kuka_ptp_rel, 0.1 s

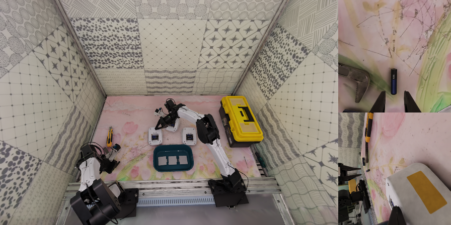R joints 30 146 122 -50 -55 7, 391 87 64, -28 79 -55, 36 -44 -82, 0. L joints 33 64 31 -50 18 66, 172 351 50, 28 -21 -94, -57 -82 2, 26. Camera -110 63 902, 60 -7 -80, -9 -100 2

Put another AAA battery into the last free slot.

L: PTP_REL {A1 0.26, A2 0.54, A3 -1.21, A4 2.51, A5 -0.14, A6 0.57}
L: GRIP(26.1)
